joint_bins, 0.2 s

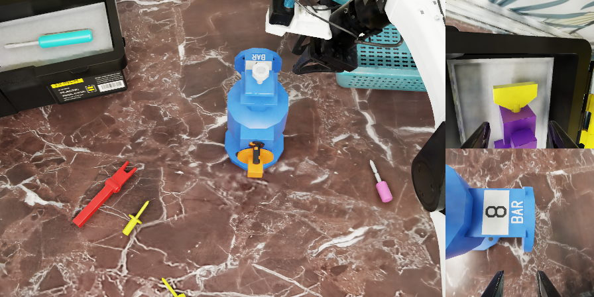R joints 11 141 141 -80 -32 -73, 480 -115 135, 3 55 -83, 100 -5 0, 35. L joints 11 132 131 -69 -12 -93, 507 441 143, 26 27 -93, 92 23 33, 60. Camera 7 -2 857, 41 1 -91, 0 -100 -1

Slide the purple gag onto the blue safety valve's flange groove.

128 128 128 128 128 128 92 128 129 129 127 129 128 164
